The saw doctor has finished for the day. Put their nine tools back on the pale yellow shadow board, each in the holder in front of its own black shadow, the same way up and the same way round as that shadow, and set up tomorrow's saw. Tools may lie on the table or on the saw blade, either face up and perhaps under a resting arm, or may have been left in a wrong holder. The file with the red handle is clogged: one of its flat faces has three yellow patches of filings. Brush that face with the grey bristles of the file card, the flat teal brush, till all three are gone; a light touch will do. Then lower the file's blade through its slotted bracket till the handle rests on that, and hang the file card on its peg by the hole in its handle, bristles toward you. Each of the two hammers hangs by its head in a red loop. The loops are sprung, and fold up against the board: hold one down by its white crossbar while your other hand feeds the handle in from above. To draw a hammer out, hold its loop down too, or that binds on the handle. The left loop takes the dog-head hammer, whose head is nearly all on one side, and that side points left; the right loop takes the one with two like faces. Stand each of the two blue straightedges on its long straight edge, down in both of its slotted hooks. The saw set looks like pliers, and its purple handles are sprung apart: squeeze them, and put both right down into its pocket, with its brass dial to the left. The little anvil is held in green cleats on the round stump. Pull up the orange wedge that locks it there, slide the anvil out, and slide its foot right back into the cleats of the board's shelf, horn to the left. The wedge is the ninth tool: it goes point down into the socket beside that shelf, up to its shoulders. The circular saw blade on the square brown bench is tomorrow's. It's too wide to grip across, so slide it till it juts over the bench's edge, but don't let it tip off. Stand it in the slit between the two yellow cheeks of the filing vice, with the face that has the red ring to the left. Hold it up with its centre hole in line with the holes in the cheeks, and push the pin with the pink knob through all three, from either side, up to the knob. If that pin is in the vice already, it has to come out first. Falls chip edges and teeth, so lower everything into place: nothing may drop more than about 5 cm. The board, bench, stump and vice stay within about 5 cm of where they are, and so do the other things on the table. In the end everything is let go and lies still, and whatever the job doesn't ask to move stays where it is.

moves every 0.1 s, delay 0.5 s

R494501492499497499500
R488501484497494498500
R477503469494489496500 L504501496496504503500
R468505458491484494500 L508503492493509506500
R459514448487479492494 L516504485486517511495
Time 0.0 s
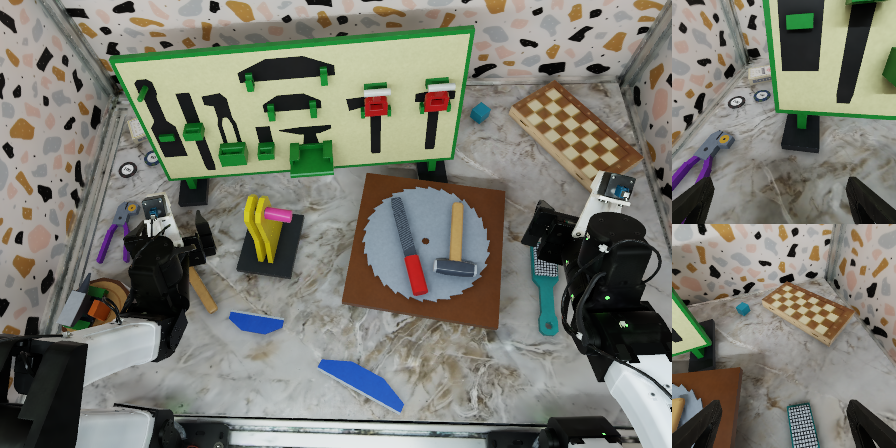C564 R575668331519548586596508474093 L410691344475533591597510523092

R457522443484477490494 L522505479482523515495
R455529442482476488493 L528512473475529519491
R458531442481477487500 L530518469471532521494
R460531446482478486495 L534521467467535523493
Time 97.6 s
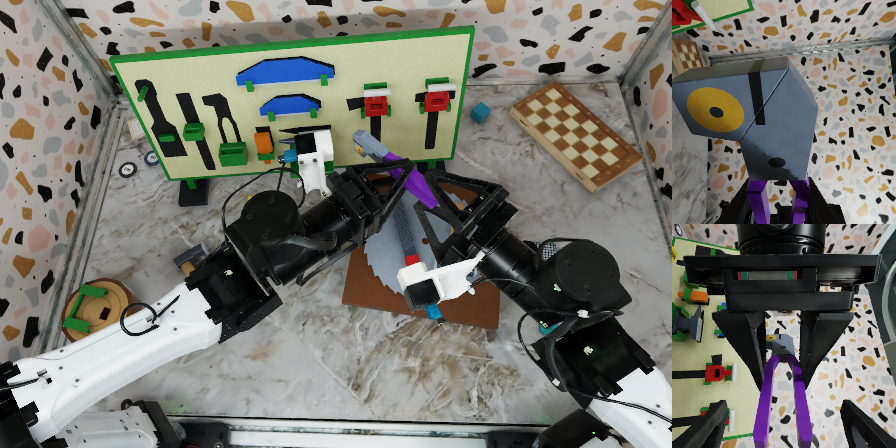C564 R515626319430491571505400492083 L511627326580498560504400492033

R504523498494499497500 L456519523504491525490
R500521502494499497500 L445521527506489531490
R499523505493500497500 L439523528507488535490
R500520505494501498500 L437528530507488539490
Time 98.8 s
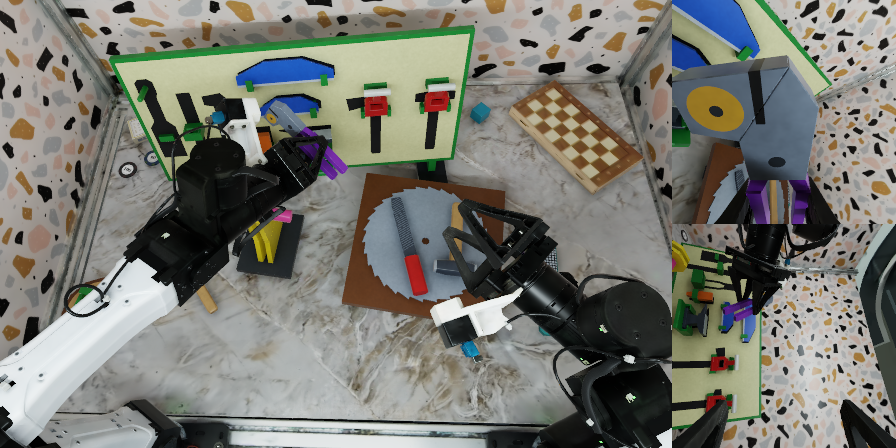C564 R523628310429490570505400491083 L477642348552532579566426486033

L438524531507486538490
L449519525506488532490
L458517519505490526490
L472510511503493517490
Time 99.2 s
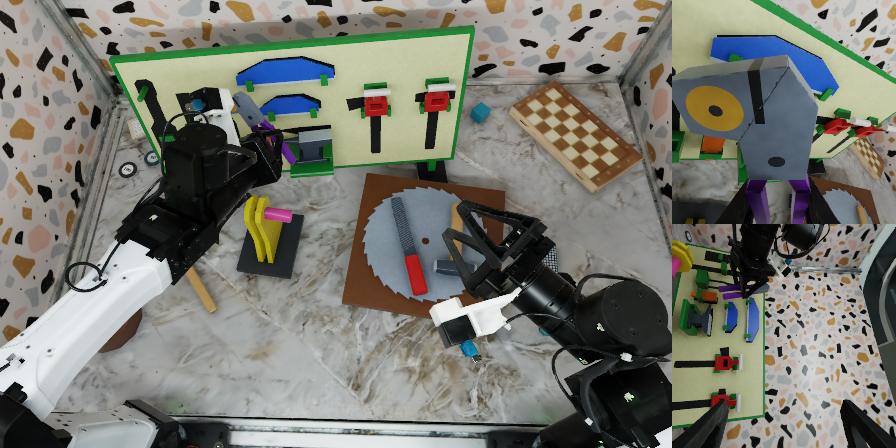C564 R523628310430491570505400492083 L458652360525542587591459493033

L482506505502495510490
L489504501501496505490
L492506500500497503490
R500498500 L492508499499497502490
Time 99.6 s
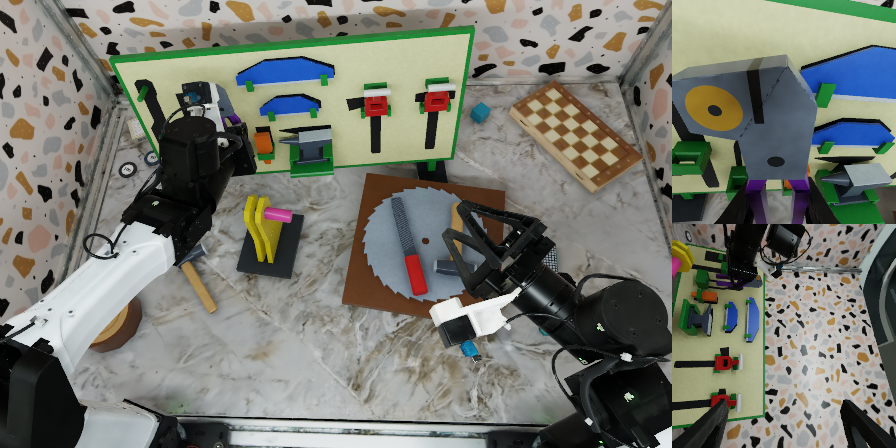C564 R523628310430491570505400492083 L444658369505540591599488500033

L492509499499497502490
L493509499499497501490
L495506499
L498503500
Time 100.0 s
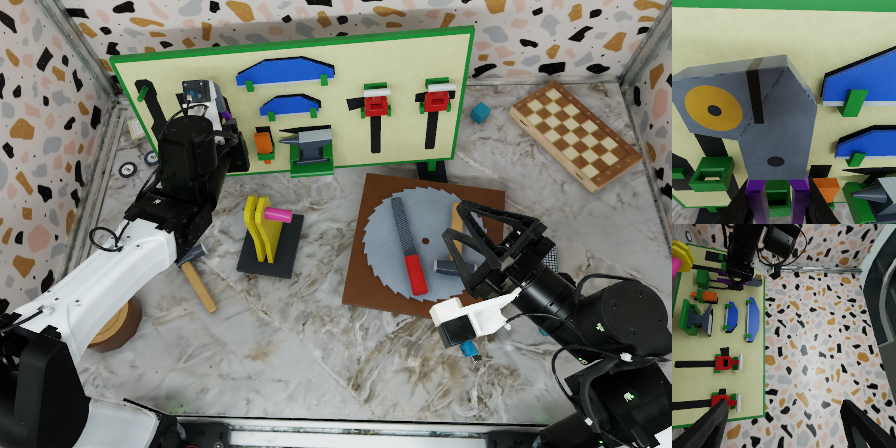C564 R523629310430491570505400492083 L440658371499537593600497502033

hold
hold
hold
hold
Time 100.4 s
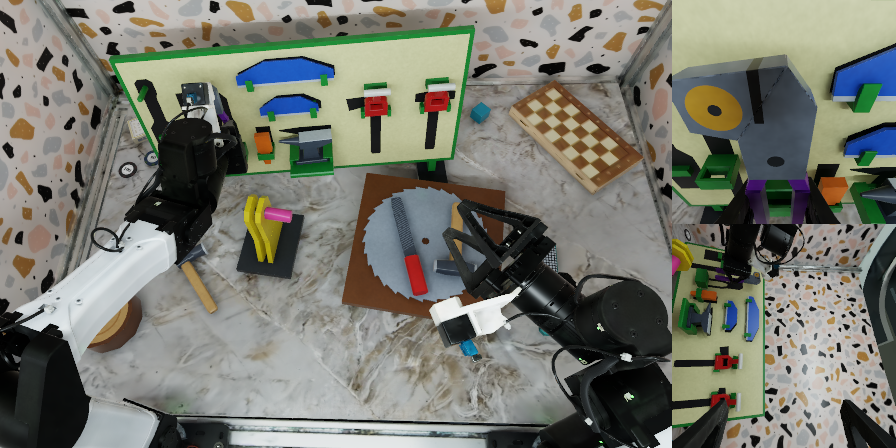C564 R523628310430491571505400492083 L439659371497537593600499504033

L499501508
L498501515501499500490
L497500522
L498493525503500500490
L500485519505501500490
L502482512505502500490
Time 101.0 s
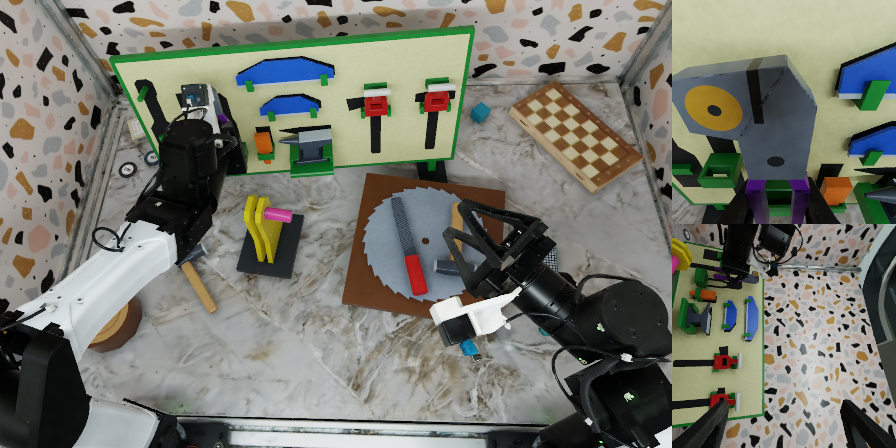C564 R523628310430491571505400492083 L438660371496537593600500505033

L505488506504502500490
L505493504504502499490
L505497503503502499490
L505502501502502500490
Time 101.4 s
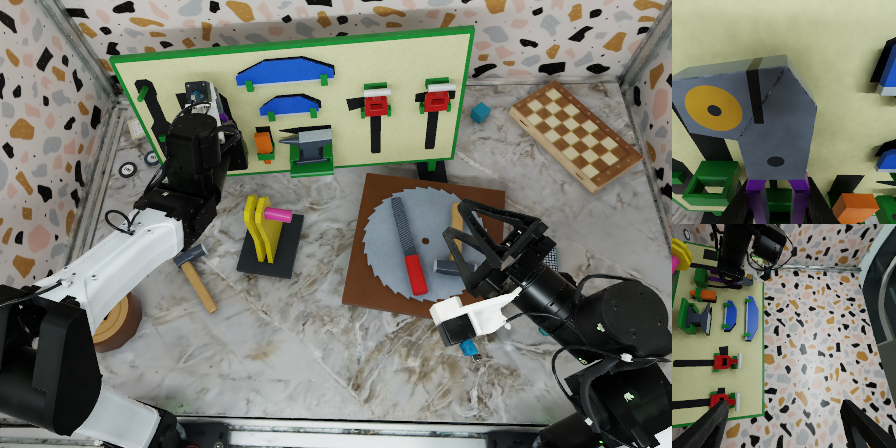C564 R523628310430491571505400492083 L436665376493540592600501508033

L505508499
L505512498
L505511498
L505508499
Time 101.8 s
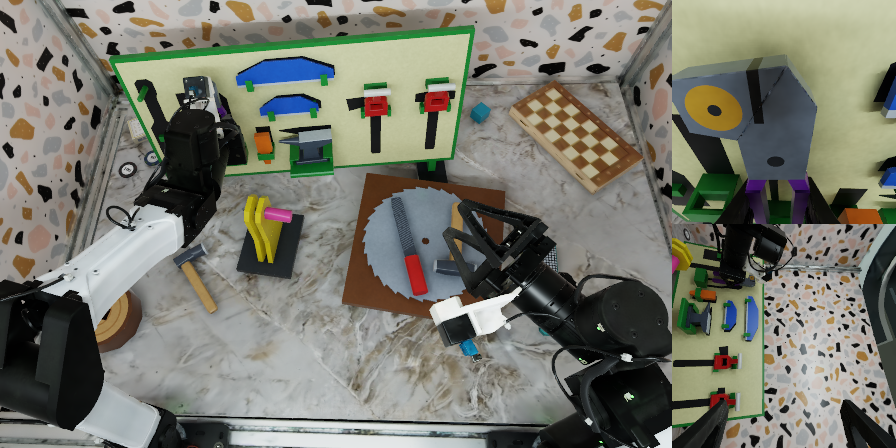C564 R523628310430491571505400492083 L436663378493537593600500508033

L505503500
L505500500
L505500500
L505500500
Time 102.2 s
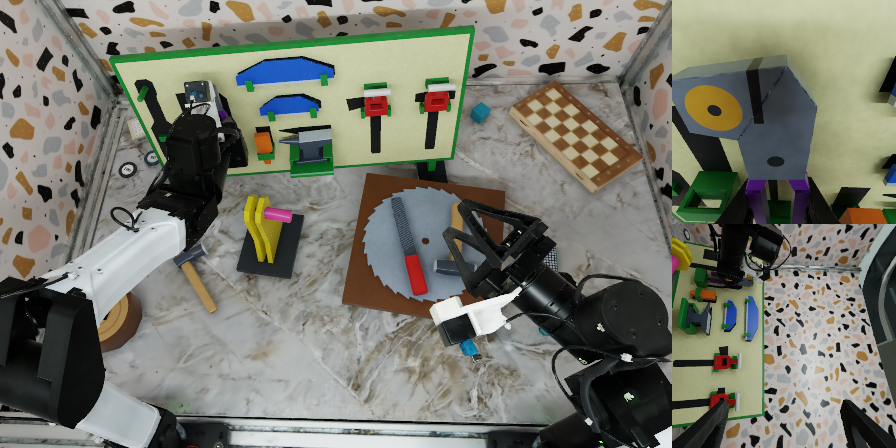C564 R523628310430491571505400492083 L436666377493537593600500508033

L505500500
L505501500
L504501500
L503501500
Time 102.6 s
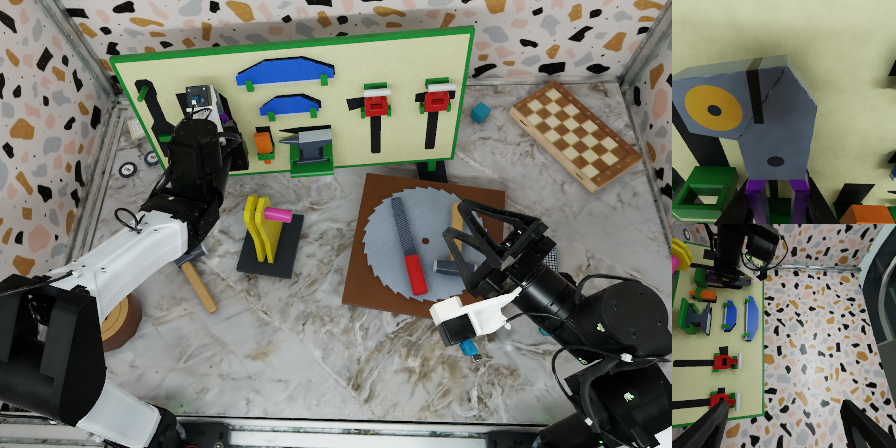C564 R523628310430491571505400492083 L436667377493536593600500508033

L502501500
L502501500
hold
hold
hold
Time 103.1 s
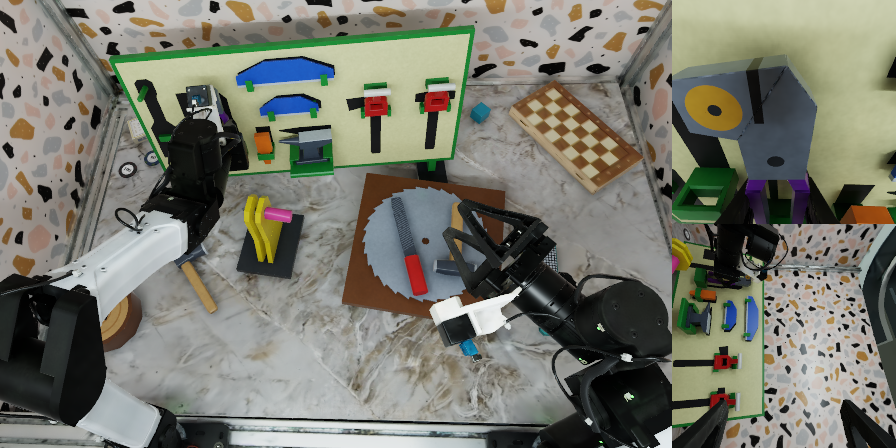C564 R523628310430491571505400492083 L436667377493536593600500508033

hold
L502499499500501499490
L504499499
L504498499
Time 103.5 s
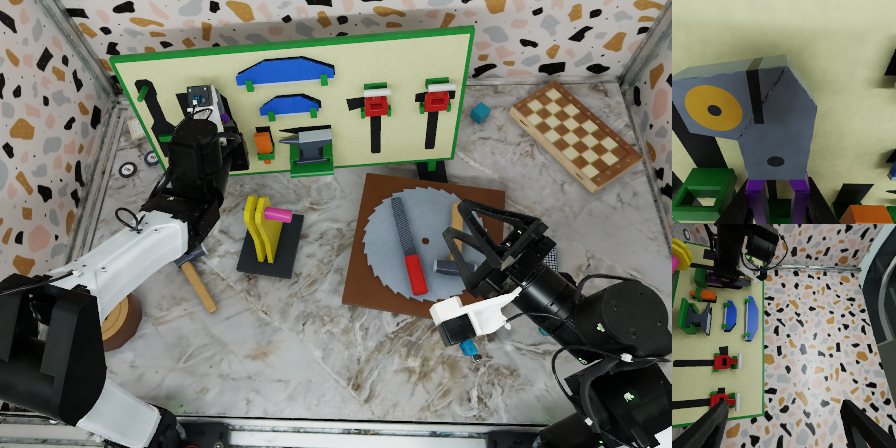C564 R523628310430491571505400492083 L436667377494536593600500507033

L503498499
L503498499
L503498499
L503498499
L503498499
L502498499
L500498499
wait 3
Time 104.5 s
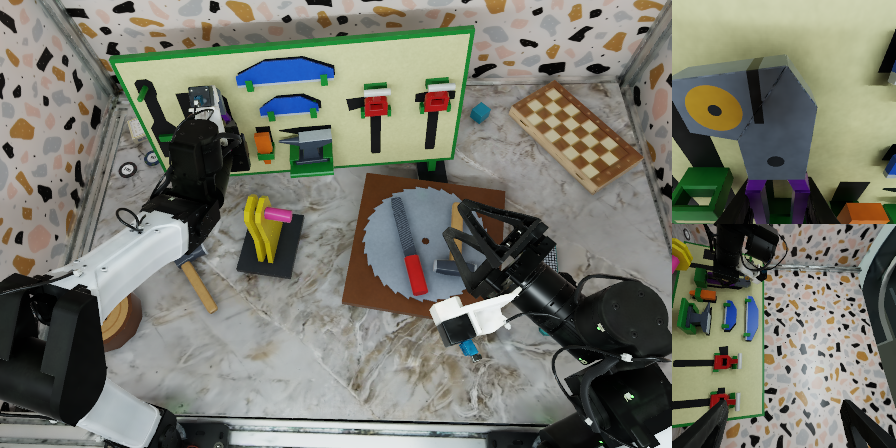C564 R523628310430491571505400492083 L437668377494536593600500506033

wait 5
L499498500
L500498500
L500498500
L500497500
L500497500
L500497500
L500497500
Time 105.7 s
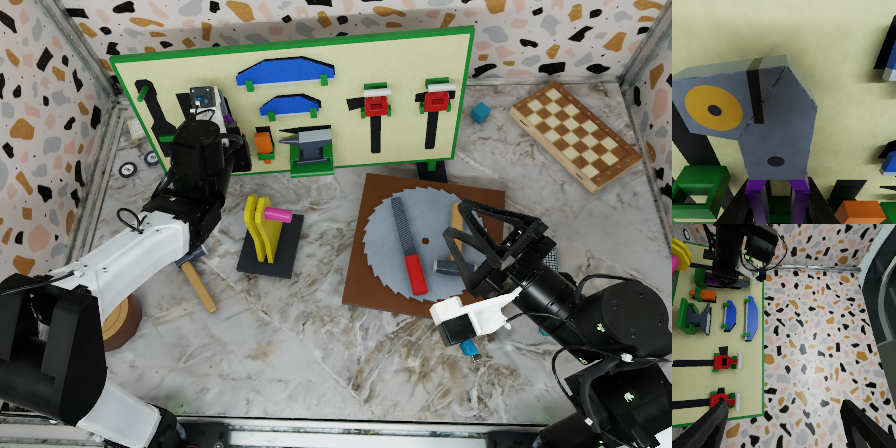C564 R523628310430491571505400492083 L437668377495537593600500506033

L500497500
L500498500
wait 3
L500502501
L500503501
L500505500
L500507500
L500508499
L500508497
L500509497
L500508497
L501510497
L501513497
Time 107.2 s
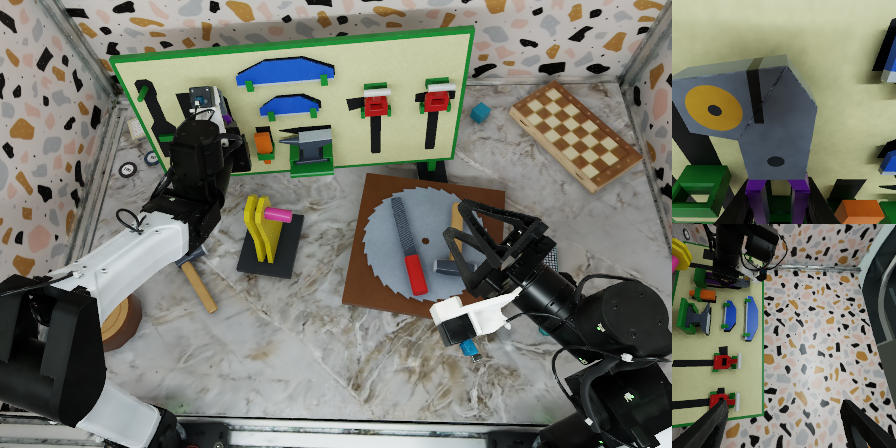C564 R523628310430491571505400492083 L437668377495537593600500506033

L501518497
L501523496
L501523496
L501522497497500501490
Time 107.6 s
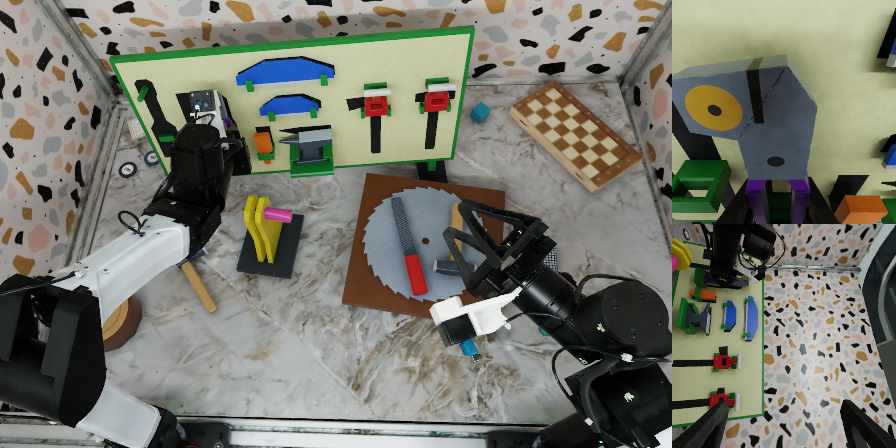C564 R523628310430491571505400492083 L437669376495536593600500506033

L501522497496500502490
L501522497495500502490
L501522497495500502490
L501522498495500502490
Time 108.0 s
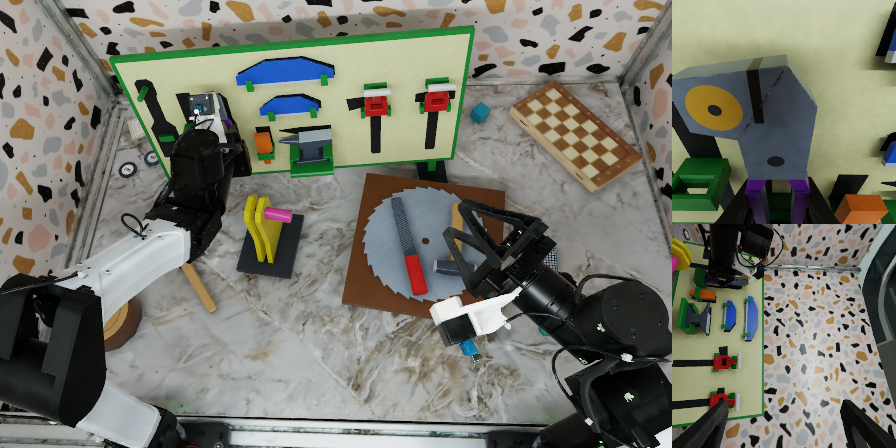C564 R523628310430491571505400492083 L437669376495533594600499506033

L501522498495501502490
L501519498495501501490
L500510499497501501490
L501501499
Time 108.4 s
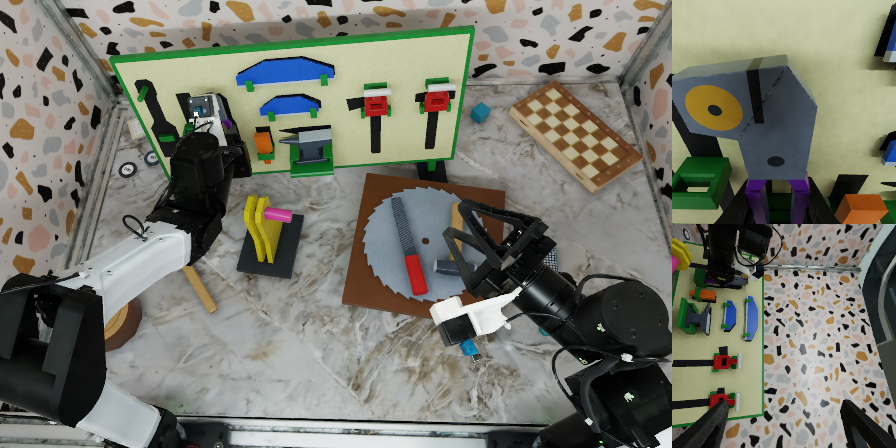C564 R523628310430491571505400492083 L437669376495531595600498506033

L501502499
hold
hold
L501501499499500500532
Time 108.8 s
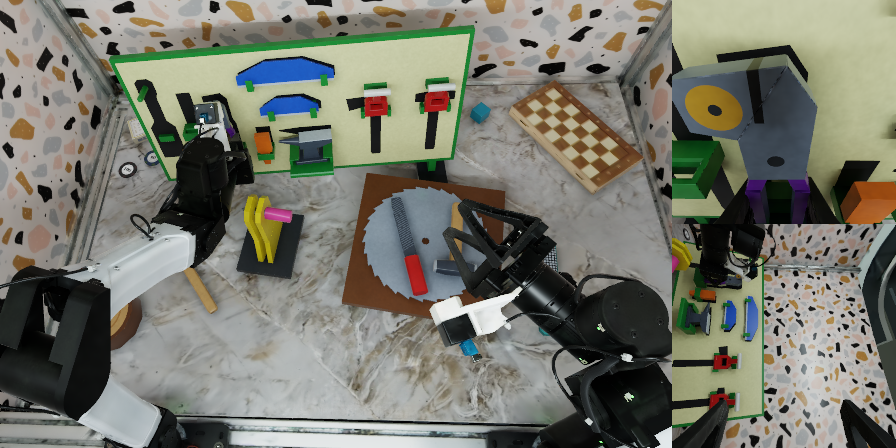C564 R523628310430491571505400492083 L437674375495535594600500506033

L500501499499500500532
L500501500499500500527
L499497501
L499495502
L499494503
L499494503
L499494502
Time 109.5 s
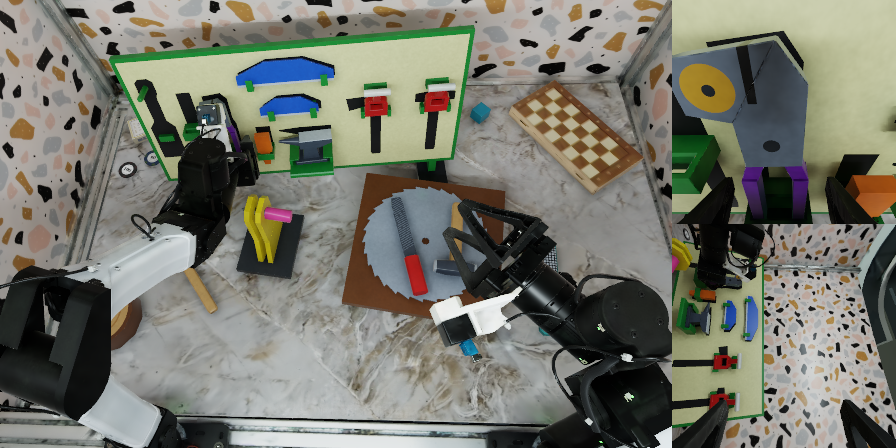C564 R523628310430491571505400492083 L438675375495537593600500505064

L500489495
L501483488
L500475480
L500466475
L493468474496498497500
L486478473488496495500
L477503475474492491493
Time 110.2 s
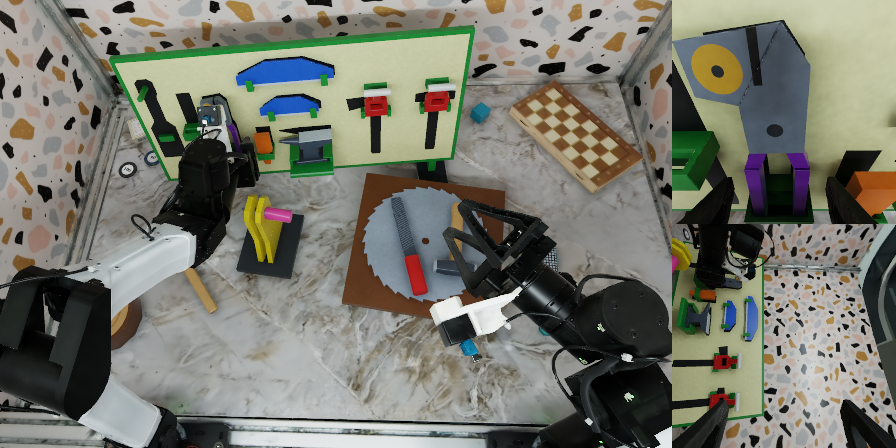C564 R523628310430491571505400492083 L438676374495538593600501505064

L471520476464490487493
L465538468457487484493
L465555457452486482500
L471568443448486481495
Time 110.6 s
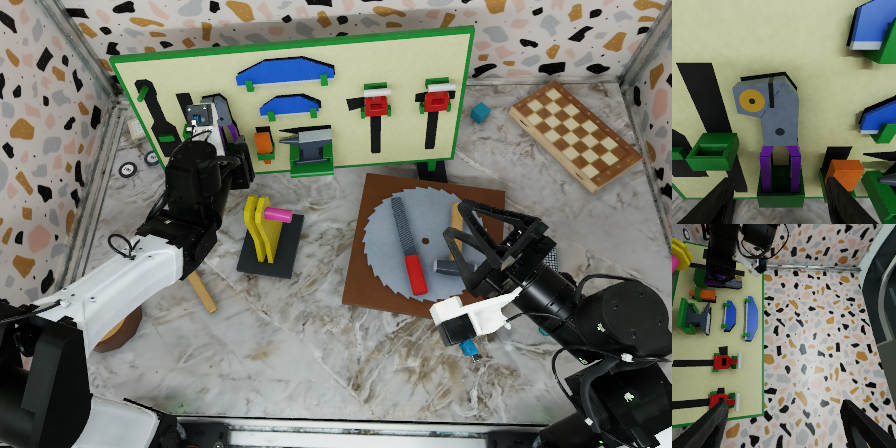C564 R523628310430491571505400492083 L437666368496536593600499505064

L475568435447485481500
L481560428449484480495
L485553424451484480500
L490547424454484480500
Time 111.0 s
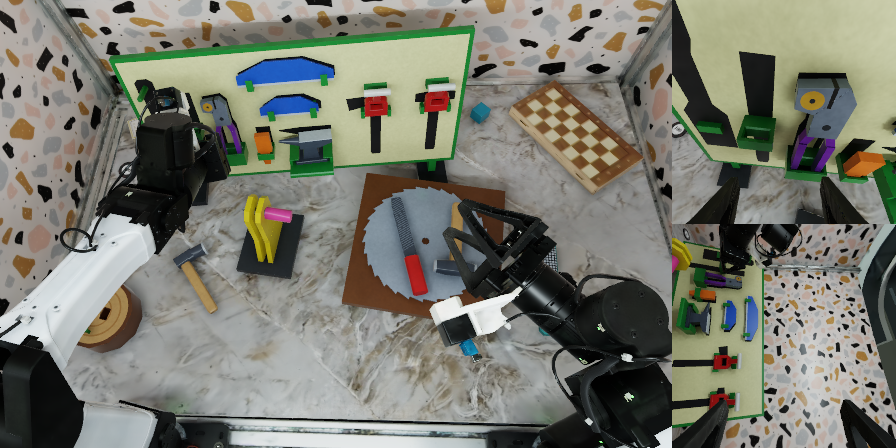C564 R523628310430491571505400492083 L428666364493560580598491516055

L494543427457485481500
L498532439464488484500
L501523450471490487500
L503512464480494491500
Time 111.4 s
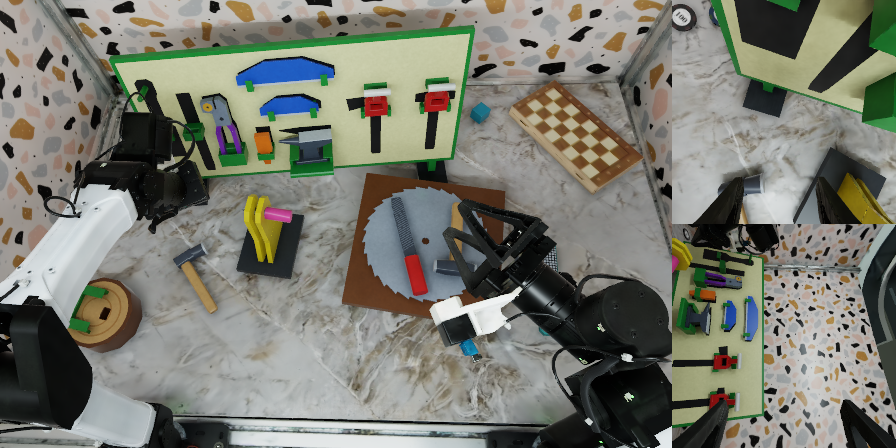C564 R523628310430491571505400492083 L418685350495591542593488536050

L504504475487496494500
L504500481491497496500
L502500484492497497500
L501500484492498498500
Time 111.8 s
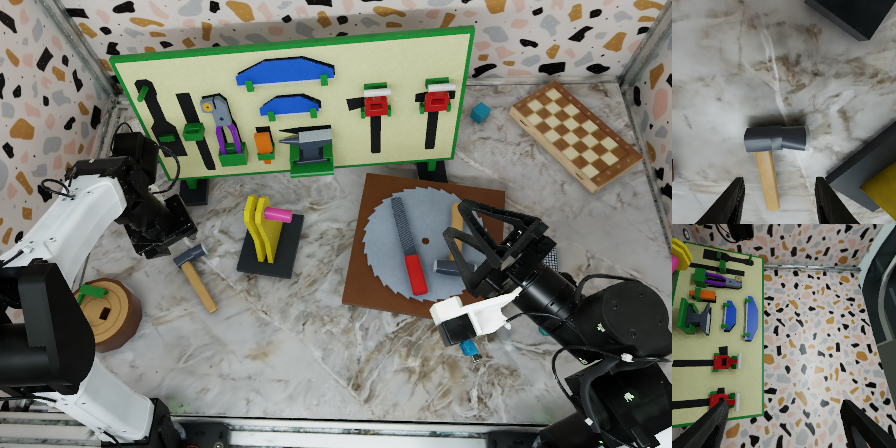C564 R523628310430491571505400492083 L414699333506600505585493552049

L501500484492498498500
L501500486493498499500
L500500490495498499500
L500500494497499500500
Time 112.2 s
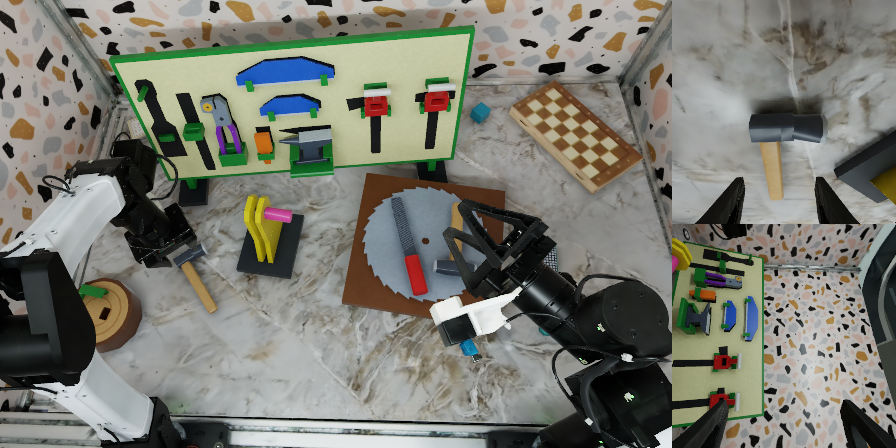C564 R523628310430491571505400492083 L414701330510599497583493555049

L500500498
hold
hold
hold
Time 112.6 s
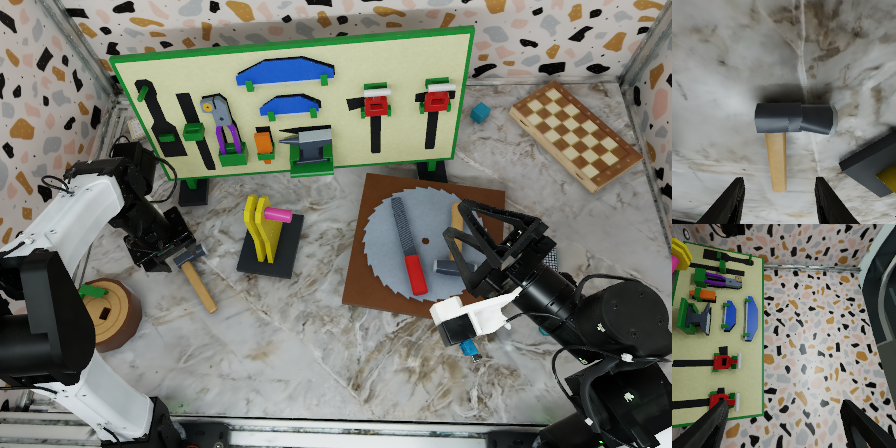C564 R523628310430491571505400492083 L414701327511599492582495557049

L500499502
hold
L500499502
L500499502
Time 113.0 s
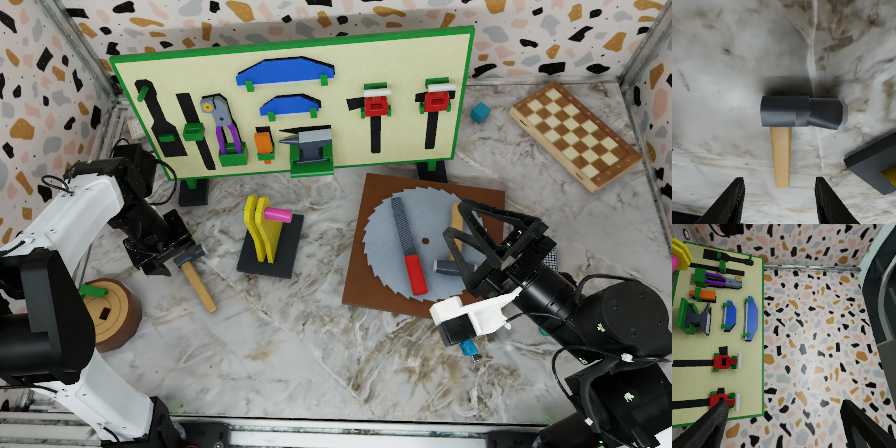C564 R523628310430491571505400492083 L414701326512599490582496557049

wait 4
L501509500
L502520499
L503528498
L504534495500499499500
L504530497
L504525499
L503516502
L503510501
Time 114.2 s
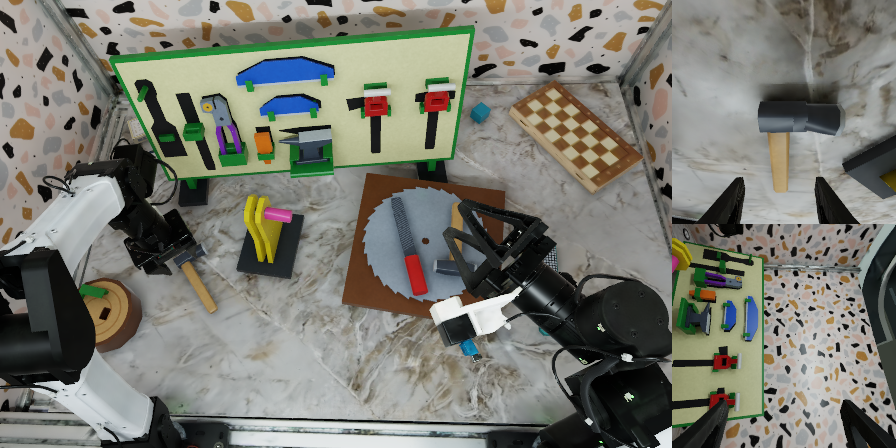C564 R523628310430491571505400492083 L414704326512599491582495557049

L503506499
L503506497
L503506496
L504505495
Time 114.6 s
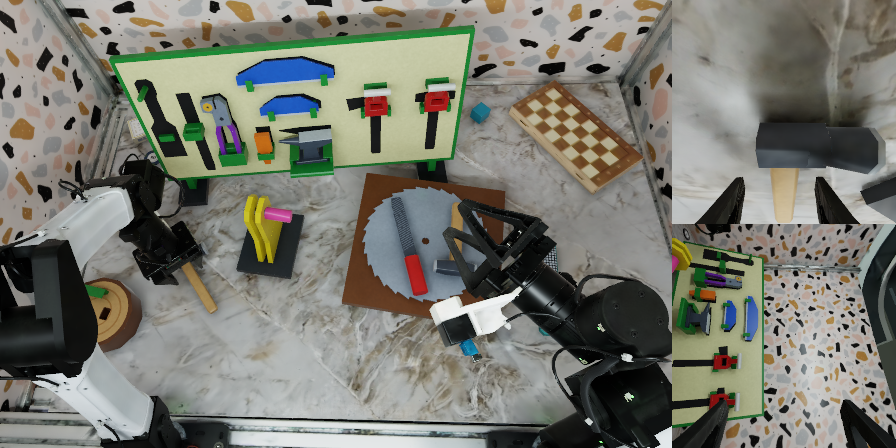C564 R523628310430491571505400492083 L414711325512599491581496558049

L503505495
L503503497
L501502499
hold
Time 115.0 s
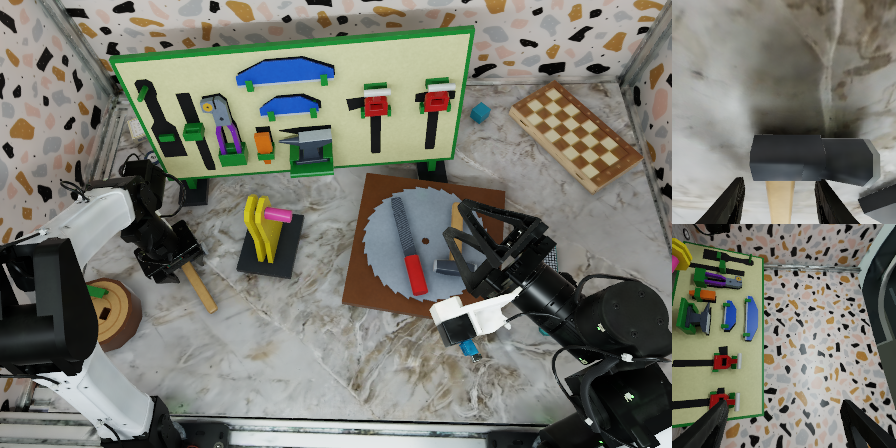C564 R523628310430491571505400492083 L414712326512599493581495558049

hold
hold
hold
L500500499499501500460
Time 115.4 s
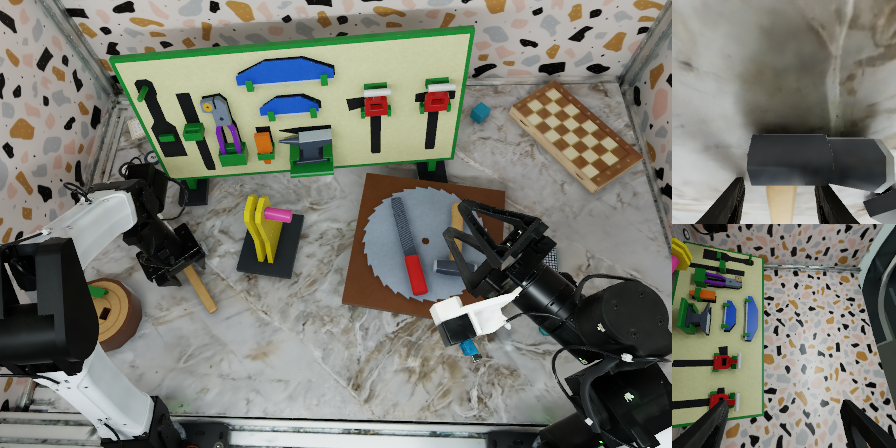C564 R523628310430491571505400492083 L415713325512599492581495558049

L500500499499501500460
L500499499499500500470
L500499499500500500482
L500499499499500500482
L500499499500500500482
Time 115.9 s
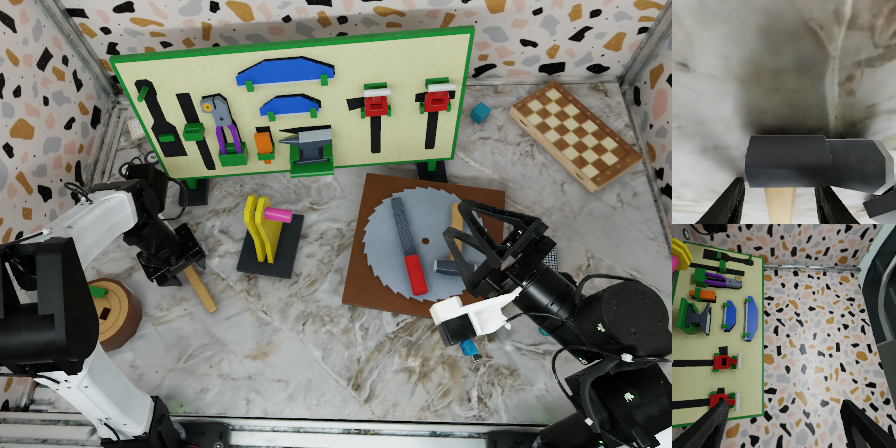C564 R523628310430491571505400492083 L415713325512599492581495558039

L500489499
L500480499
L500470500
L500462504
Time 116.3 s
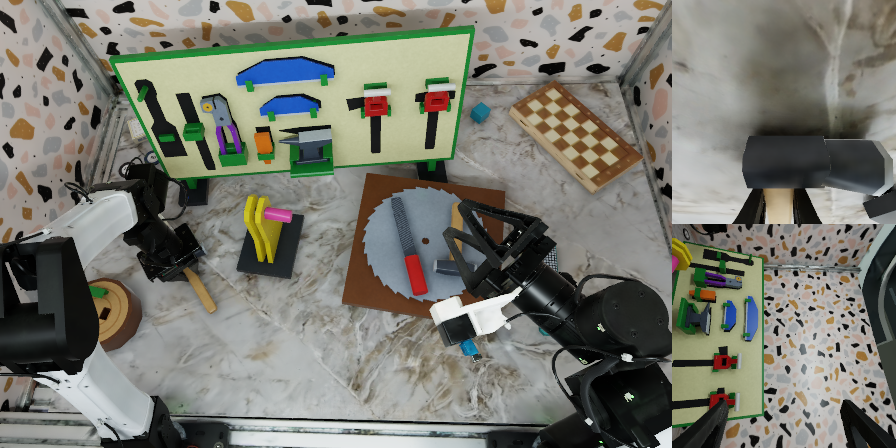C564 R523628310430491571505400492083 L415713325512599492581495558018

L499467506504500500490
L500474504504500500490
L500482502504500500490
L500486503504500500490
L500486505505500500490
L500486505505500500490
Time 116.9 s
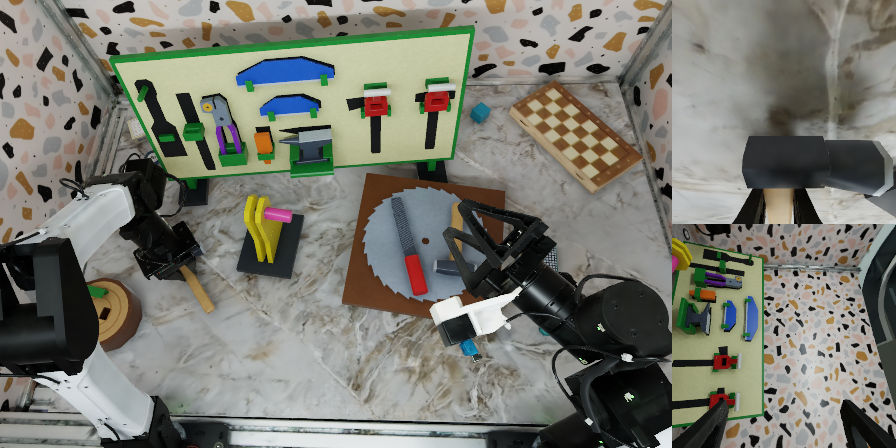C564 R523628310430491571505400492083 L415709324513599488581496558018

L500487505504500500490
L500491505503500500490
L500496504
hold
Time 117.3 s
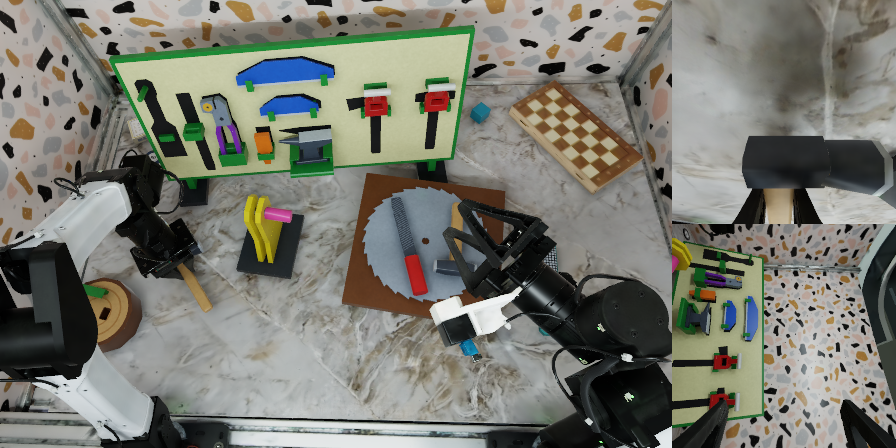C564 R523628310430491571505400492083 L415706323513598488581497558018

hold
hold
R500500501494497502500 L506493497505504499490
R499499502488495504500 L513486493509509498490
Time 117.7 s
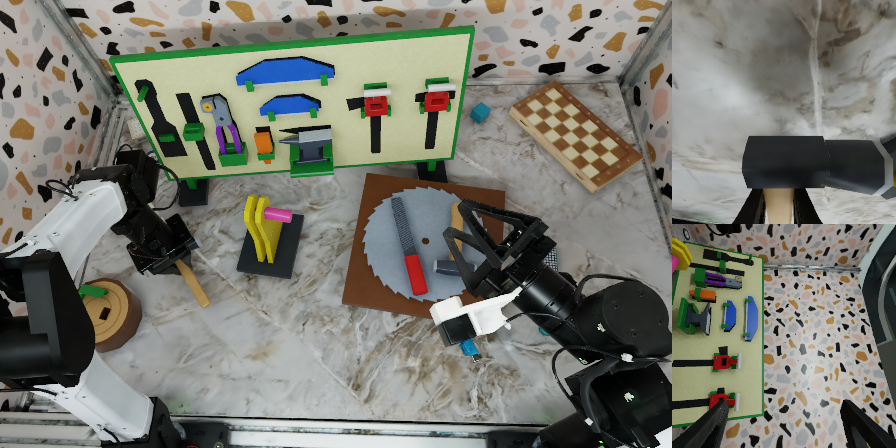C564 R523628310430491571505400492083 L415703325513599491581495558018

R496499504476491507500 L525473485517517495490
R493500504466487510500 L534465480522524493490
R491503503455483514506 L545459481528531490490
R489507502448480516506 L552456485533535489490
R487510499443478517505 L561459497535539488490
R486510496441476518500 L566461509537540487490
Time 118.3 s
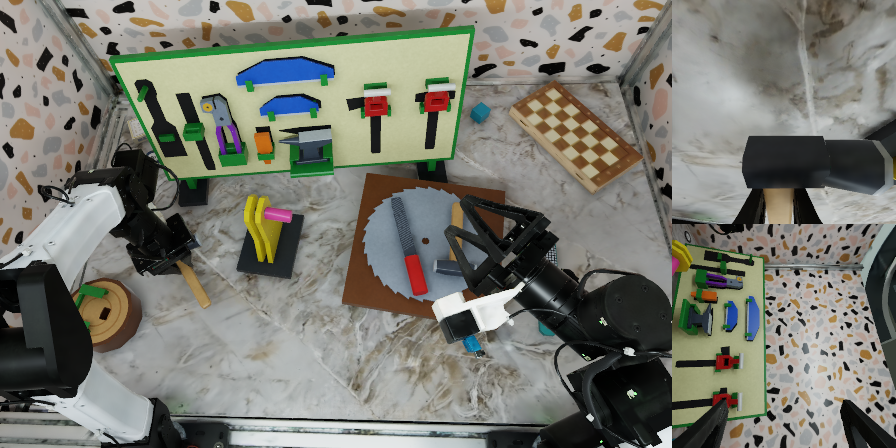C564 R524627311430493571507400497083 L417699323514599496583491554018

R487508492443477517500 L569463520539541486490
R489507490446478517500 L570462524541541486490
R491504486455481514500 L571458525543541485490
R493502486463484512500 L574452526546542484490
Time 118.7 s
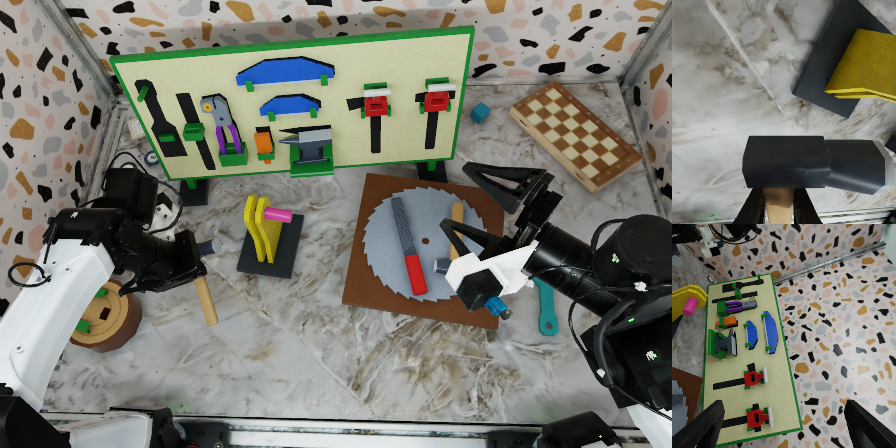C564 R523624316422507562518408533089 L431684315525595519593471521018

R495502486474489508500 L575448526547542483490
R497502488483493506500 L576445525548543482490
R498501489489495504500 L576444524549543482490
R499501492493496502500 L577441524550543481490
